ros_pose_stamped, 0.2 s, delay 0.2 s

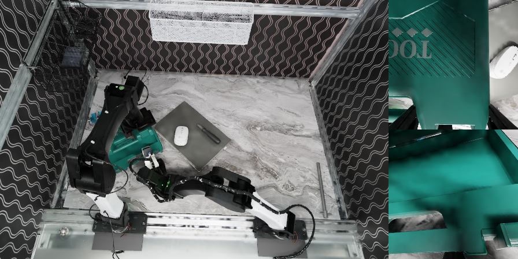R 256 234 13, 76 44 -48, 45 -89 -10, 0. L 315 237 170, 2 -13 -99, 50 -86 12, 74. Camera -110 44 989, 47 -1 -88, 3 -100 2
right_pose: {position: {x: 0.2559, y: 0.2335, z: 0.0125}, orientation: {x: -0.842, y: -0.175, z: -0.483, w: 0.162}}
right_gripper: {position: 0.0000}
left_pose: {position: {x: 0.3154, y: 0.2367, z: 0.1697}, orientation: {x: 0.964, y: 0.258, z: -0.009, w: 0.063}}
left_gripper: {position: 0.0740}

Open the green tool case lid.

right_pose: {position: {x: 0.2512, y: 0.2212, z: -0.0118}, orientation: {x: -0.850, y: -0.214, z: -0.468, w: 0.115}}
left_pose: {position: {x: 0.3092, y: 0.2518, z: 0.1673}, orientation: {x: 0.969, y: 0.245, z: -0.008, w: 0.016}}
left_gripper: {position: 0.0335}
